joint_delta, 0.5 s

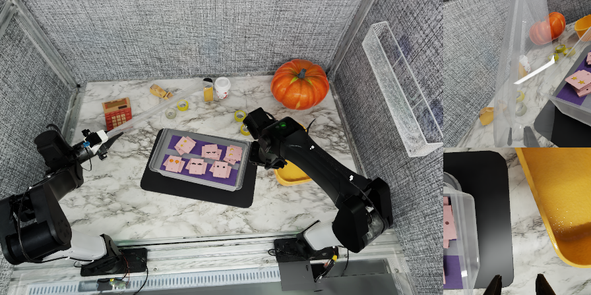R joints 29 85 70 -67 8 44, 259 -190 135, 19 -6 -98, -29 -96 0, 28. L joints 21 89 37 35 74 47, 364 274 192, 59 -81 -8, -72 -48 -51, 12. Camera -87 -25 889, 47 -3 -88, -6 -100 0

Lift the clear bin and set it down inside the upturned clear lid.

R599531522502540439499 L528489463529459218488
